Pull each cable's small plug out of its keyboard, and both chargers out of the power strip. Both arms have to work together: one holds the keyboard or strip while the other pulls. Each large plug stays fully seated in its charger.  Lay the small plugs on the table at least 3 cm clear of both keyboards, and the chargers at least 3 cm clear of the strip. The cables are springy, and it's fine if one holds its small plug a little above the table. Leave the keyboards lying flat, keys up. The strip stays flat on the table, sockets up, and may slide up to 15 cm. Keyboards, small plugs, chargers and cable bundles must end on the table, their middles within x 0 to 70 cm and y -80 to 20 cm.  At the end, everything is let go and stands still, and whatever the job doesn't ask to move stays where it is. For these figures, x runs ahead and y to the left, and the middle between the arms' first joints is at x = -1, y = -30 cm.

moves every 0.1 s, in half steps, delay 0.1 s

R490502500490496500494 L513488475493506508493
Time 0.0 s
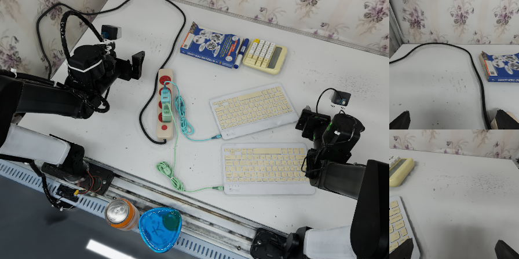C564 R591662343530540586595493470090 L451651390531527591595499468090

R482506502480492502494 L524476450487514513493
R476504503472488502500 L530464434485518518500
R469496509469486501494 L535464429480520523493
R464502506466484502494 L535484427474518528493
R463512498464484502500 L529500428468516532500
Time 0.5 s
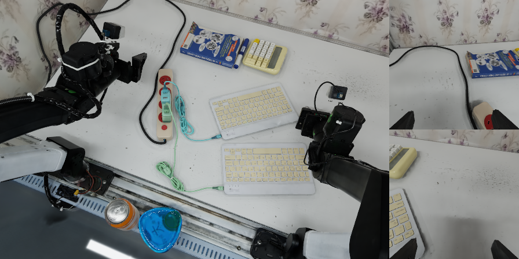C564 R589662344527551582596490475081 L457643381539531587591503458080

R464518494460484503494 L531506429469516534493
R461516492458482503494 L536506433469516534494
R464510496462484504500 L536504441472514531500
R464510494462484504494 L542502450476514530493
R463518490460482505494 L550506458476512530493
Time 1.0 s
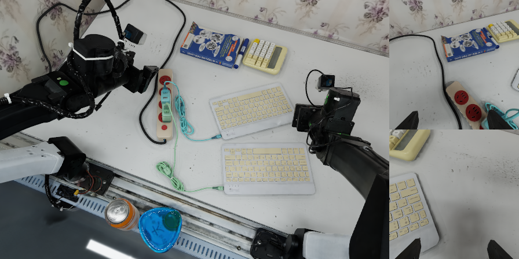C564 R583663346519567571598488486072 L468640367545551573582509443071

R463522490458482505500 L553506464477512528500
R462524488458482505494 L559502468479512525493
R461522488458482505494 L561500472480510523493
R462520486460484505500 L566500475480510521500
R460518486458482503494 L567506471480512523493
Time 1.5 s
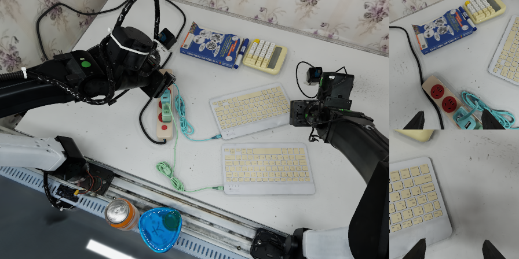C564 R578665347511581557599488497063 L483641360544568558571513431060

R460516484456482504494 L564510467480514523493
R464516485458484503500 L556512467482514520500
R463516482458484503494 L553524462480516523493
R462518478454484504494 L552534456477518524493
R464516477458484505500 L547536455478516521500
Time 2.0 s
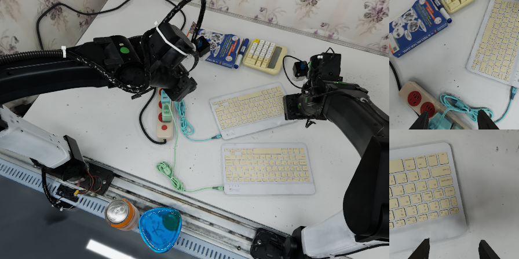C564 R572667348506592539599490509053 L497644355540580545560514421049

R464514477458484505493 L542544450478518521493
R463514473456484506494 L535550445478518521493
R462512476456484506500 L535550445478518519500
R462512476456482506494 L534556443478518521493
R462510469456482504494 L532556444478518521493
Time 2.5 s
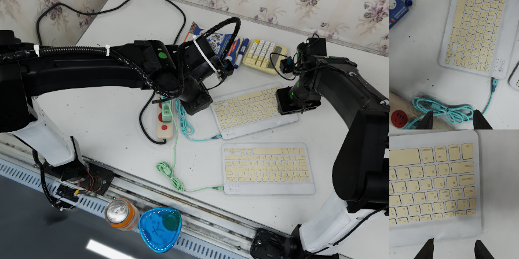C564 R567668349502598519598495519045 L506654346532590529548511413039

R464510469456484504500 L531554446478518519500
R472508467464488504500 L521538458483514514500
R480506467472492504500 L515532464487512513493
R488502466480494504500 L515524468488512511493
R490500475486496503500 L516524470488512511500
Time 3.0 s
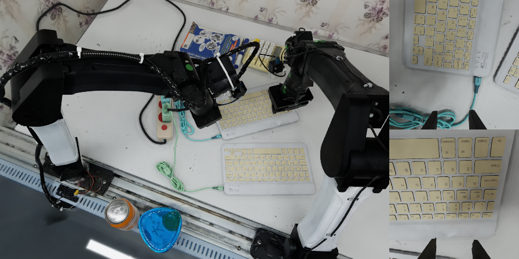C564 R563670349500600504597499526040 L511664338525595517539506408030

R492500481488496503500 L512524471488512511500
R492500483490496502500 L508522474490510510500
R493500487492498502500 L507516476492510510500
R493502489494498501500 L507514478494508510500
R495502495 L506514480493508508500
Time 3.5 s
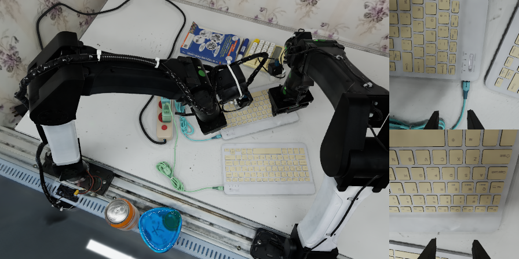C564 R562670347499600500596501527040 L514668335521597511534503406028

L504514481493508508500
L502514483493508508500
L503508485493506508500
L501504487495504507500
L498502490497504505500
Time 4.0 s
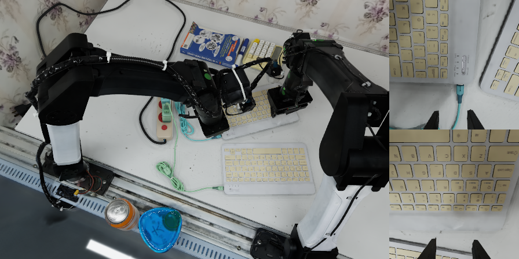C564 R562670346499600498596502528040 L515670333520598508532502405028

L496502491497504505500
L496504491497504505500
L496504491497502505500
L496502493
L497502495
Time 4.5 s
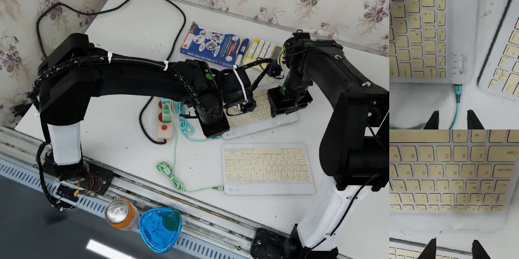C564 R562670346499600498596502528040 L515671332519598507531501405028

hold
hold
hold
hold
R496518501 L504520499500502500500
R494536499 L507540494500506500500
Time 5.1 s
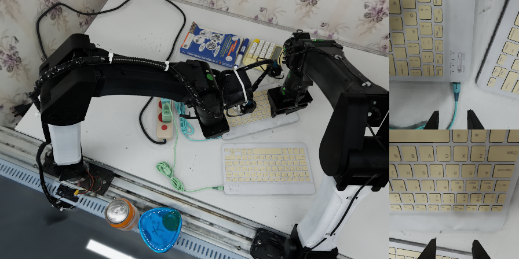C564 R562670346499600498596502528040 L515671332517598506531501405028

R493550497 L507554496
R494560493 L505560497
R499550494 L504556499
R500538498 L509548502
R500530498 L507532503
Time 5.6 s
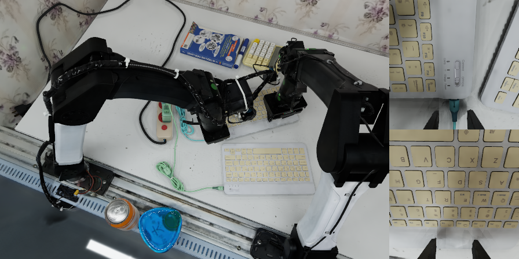C564 R561677346499600498596502528040 L516679331516598506528501404028

R499530496 L502520502
R500526492 L498518500
R500520490 L494518499
R499520488 L494518499
R499520488 L494518499
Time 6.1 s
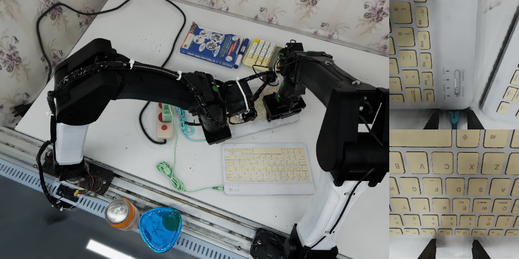C564 R561679347499600500596501528040 L518680331518598506528501404028

R499520488 L494518499500500502472
R499520488 L494518499500498502472
R499520488 L489518498501498504489
R499520488 L489518498501498504492
R499520488 L489518498499498504492
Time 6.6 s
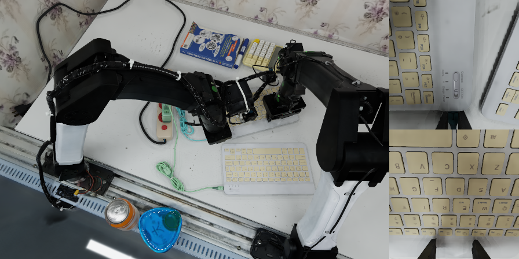C564 R561679347499600500596501528040 L518680331519598506528500404009

R499520488 L489518498499498504492
R499520488 L481514496
R499520488 L470508494
R499520488 L457506489
R499520488 L442504486499498506492
R499520488 L428500481498498509492
R499520488 L411498477497498515492
R499522488 L411498477496498519492
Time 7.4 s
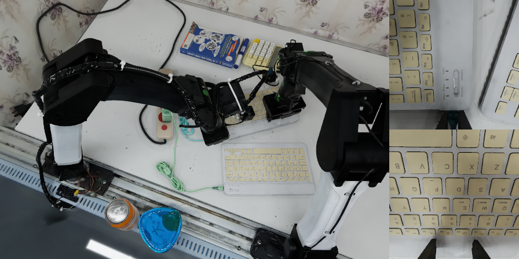C564 R560678347498600500596502528040 L518680331528596508528500404009

R501522487 L420500481495498524492
R504520489 L437498485495498522492
R506520488494502499500 L457498491497498515492
R506520488494502499500 L463496492497498513516
R504520489494502499500 L463496492497498513516
